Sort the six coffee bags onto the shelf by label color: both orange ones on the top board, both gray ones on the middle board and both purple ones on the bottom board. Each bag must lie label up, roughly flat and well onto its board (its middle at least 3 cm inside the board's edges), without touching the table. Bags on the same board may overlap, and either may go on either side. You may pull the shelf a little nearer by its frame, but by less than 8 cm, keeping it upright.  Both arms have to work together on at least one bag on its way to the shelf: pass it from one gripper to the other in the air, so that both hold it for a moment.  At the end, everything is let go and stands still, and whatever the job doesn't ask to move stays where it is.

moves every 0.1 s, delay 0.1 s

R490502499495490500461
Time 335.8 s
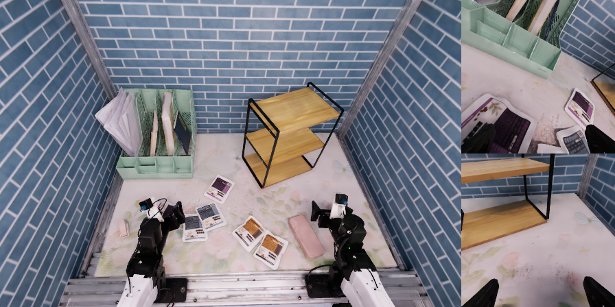C550 R594697356501532595600502498089 L445699352504532595589456511089

R481504499491479499461
R469505498486466498479
R457500498484456496500
R448499497484449494500
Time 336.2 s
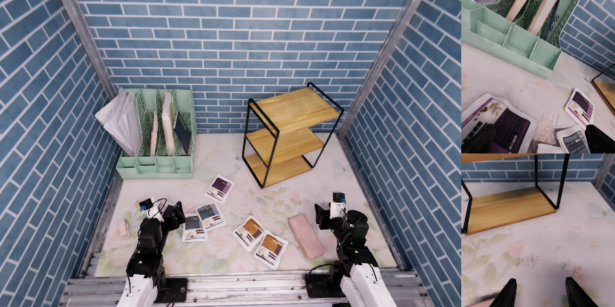C550 R590701355483547587598502518051 L445699352504532595589456511089

R445499494485445493500
R447502491486445491500
R448503488487445489500
R449504485489445487500
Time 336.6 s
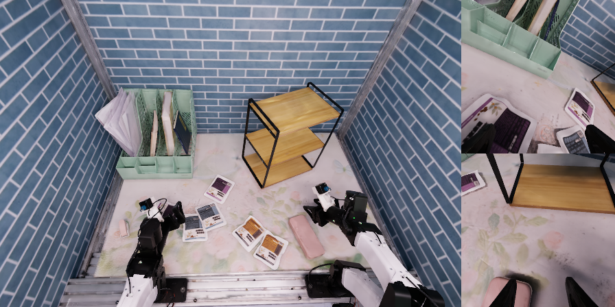C550 R576703356451565558577503563051 L445699352504532595589456511089

R452504483490446486500
R456506482491447484500
R459507481492448483500
R463508480494450481500
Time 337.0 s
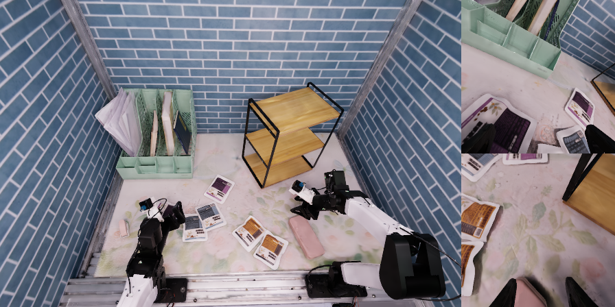C550 R560704355441578521534500594051 L445699352504532595589456511089

R467509481495451479500
R470510481497451477500
R472510482499451476500
R475510482502452476500
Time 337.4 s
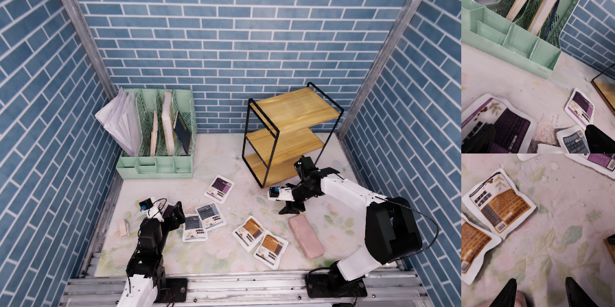C550 R546706354455589495483497598051 L445699352504532595589456511089

R478510483504452476500
R484509485504459479500
R490507488504464482500
R501505490502477487500
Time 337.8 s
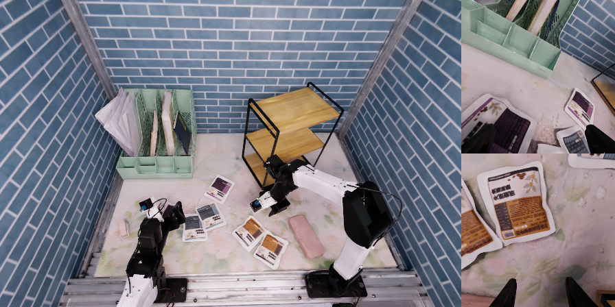C550 R535709352476596488442496581051 L445699352504532595589456511089

R507502491499487491500
R510501492497494494500
R508500492496497495500
R506500493496498496500
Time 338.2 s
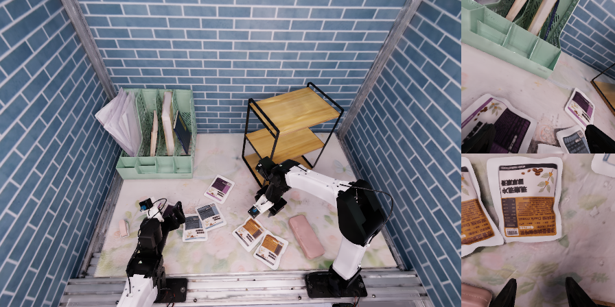C550 R536710351482598489434496575051 L445699352504532595589456511089

R505500492496498496500
R505500493496499497500
R504501495497499498500
R502500497
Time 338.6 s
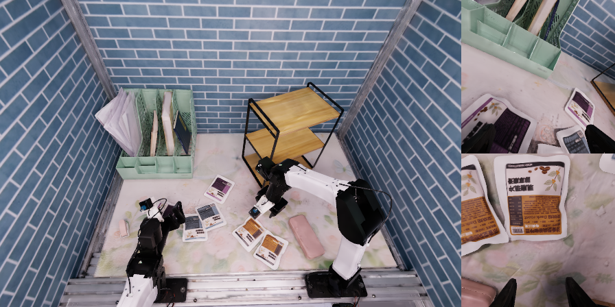C550 R537710350485598486433500574051 L445699352504532595589456511089

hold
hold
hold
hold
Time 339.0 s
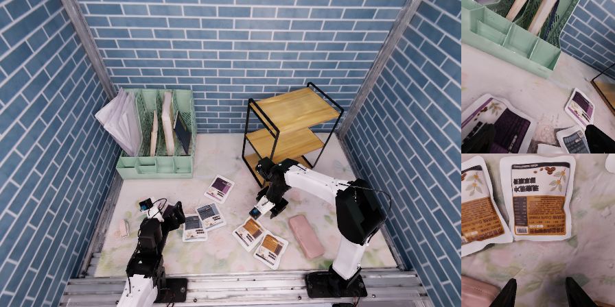C550 R537710350486598485432501574051 L445699352504532595589456511089

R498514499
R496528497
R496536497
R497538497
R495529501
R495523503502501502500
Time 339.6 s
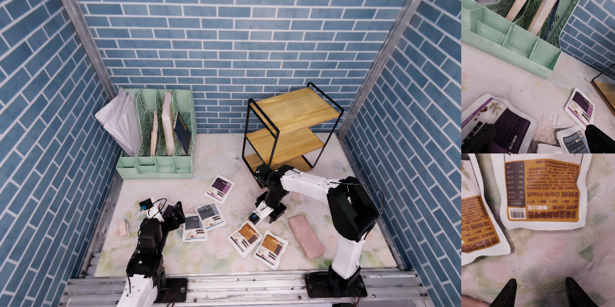C550 R537720348488598483432504573051 L445699352504532595589456511089

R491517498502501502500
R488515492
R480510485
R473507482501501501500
